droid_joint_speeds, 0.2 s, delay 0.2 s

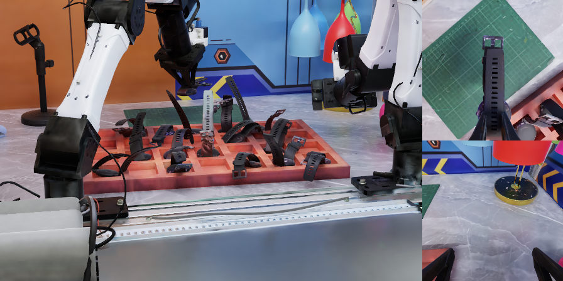R joints 4 89 19 46 11 3, 374 -317 82, 91 -15 -40, -14 -99 4, 96. L joints -31 137 128 -56 5 10, 482 11 112, 33 -27 -90, -65 -76 -1, 19. Camera -1071 299 471, 93 -21 -30, -22 -98 0

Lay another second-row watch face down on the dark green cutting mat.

[0.00, 0.00, 0.00, 0.00, 0.00, 0.00, 0.00, 0.04, 0.12, -0.08, 0.11, 0.04, 0.04, 0.85]
